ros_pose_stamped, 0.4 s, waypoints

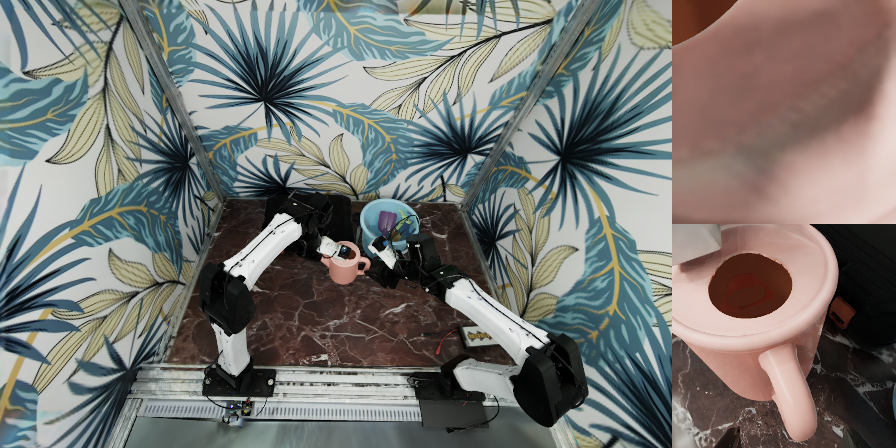R 292 -79 190, 39 70 -59, 86 -51 -4, 52. L 333 89 183, 11 -19 -98, -93 32 -17, 36. Camera -97 47 886, 62 -1 -78, 1 -100 3
right_pose: {position: {x: 0.2917, y: -0.0786, z: 0.1896}, orientation: {x: -0.780, y: -0.433, z: -0.383, w: 0.237}}
right_gripper: {position: 0.0519}
left_pose: {position: {x: 0.3328, y: 0.0892, z: 0.1833}, orientation: {x: 0.571, y: -0.814, z: 0.110, w: 0.009}}
left_gripper: {position: 0.0356}

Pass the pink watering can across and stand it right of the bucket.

right_pose: {position: {x: 0.3064, y: -0.0676, z: 0.1811}, orientation: {x: -0.782, y: -0.424, z: -0.393, w: 0.231}}
right_gripper: {position: 0.0449}
left_pose: {position: {x: 0.3329, y: 0.0894, z: 0.1833}, orientation: {x: 0.571, y: -0.814, z: 0.111, w: 0.004}}
left_gripper: {position: 0.0000}
